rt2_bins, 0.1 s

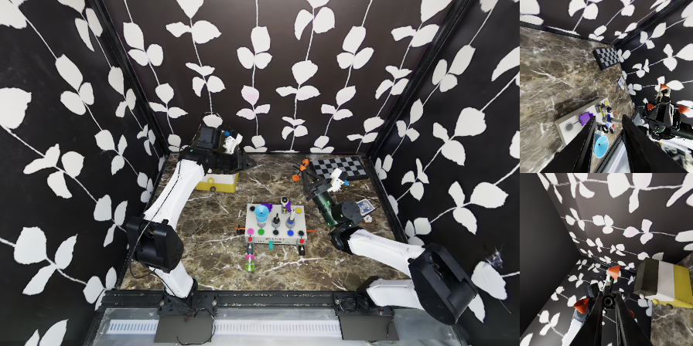R 339 -93 334, 81 47 33, 36 3 -93, 16. L 395 97 301, 33 -77 -55, -31 -64 70, 37. Camera -118 68 886, 63 -1 -77, 0 -100 1

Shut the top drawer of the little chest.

0 128 128 128 128 128 128 252 126 121 131 122 131 125 151
